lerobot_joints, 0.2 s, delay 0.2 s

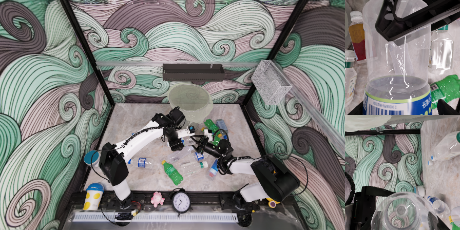R joints 28 85 19 64 -32 90, 284 -53 182, 50 86 -2, -3 -1 -100, 57. L joints -42 99 92 -66 11 31, 260 22 188, 9 -34 -94, -97 -26 0, 79. Camera -129 54 890, 65 0 -76, 0 -100 0
{"right_j1.pos": 28.1, "right_j2.pos": 85.2, "right_j3.pos": 19.1, "right_j4.pos": 64.2, "right_j5.pos": -31.8, "right_j6.pos": 90.5, "right_grip.pos": 61, "left_j1.pos": -41.5, "left_j2.pos": 98.9, "left_j3.pos": 92.2, "left_j4.pos": -66.1, "left_j5.pos": 11.0, "left_j6.pos": 30.9, "left_grip.pos": 84}

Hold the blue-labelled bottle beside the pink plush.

{"right_j1.pos": 27.9, "right_j2.pos": 85.2, "right_j3.pos": 18.9, "right_j4.pos": 64.5, "right_j5.pos": -32.6, "right_j6.pos": 90.4, "right_grip.pos": 18, "left_j1.pos": -37.0, "left_j2.pos": 90.1, "left_j3.pos": 87.4, "left_j4.pos": -55.1, "left_j5.pos": 16.1, "left_j6.pos": 29.5, "left_grip.pos": 95}
